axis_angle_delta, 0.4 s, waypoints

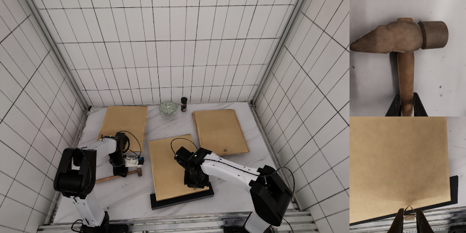R 188 -87 83, -2 -2 -100, -8 -100 2, 20. L 263 269 16, -14 -5 -99, -95 -27 15, 15. Camera -113 1 919, 65 1 -76, 2 -100 0

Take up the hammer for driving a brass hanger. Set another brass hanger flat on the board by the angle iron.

right position: -1.1 5.6 0.6; rotation: 0.15 -0.09 -0.98 10.0; gripper: 1.3
left position: 0.0 0.0 0.0; rotation: -0.34 0.91 -0.23 0.1; gripper: 0.0
